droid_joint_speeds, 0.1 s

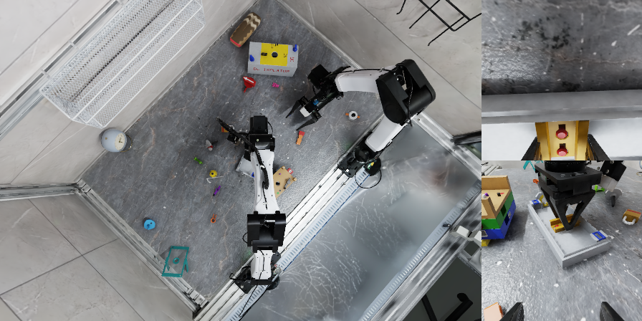R joints -12 111 50 -41 -71 -103, 287 -207 57, 13 94 -32, 99 -14 1, 61. L joints -46 134 110 -65 -1 -64, 318 -23 26, 2 0 -100, 31 -95 0, 35. Camera 289 91 928, 5 -5 -100, -73 -68 0

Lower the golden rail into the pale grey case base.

[0.00, 0.00, 0.00, 0.00, 0.00, 0.00, 0.37, 0.01, 0.01, 0.01, -0.01, 0.02, 0.01, 0.66]
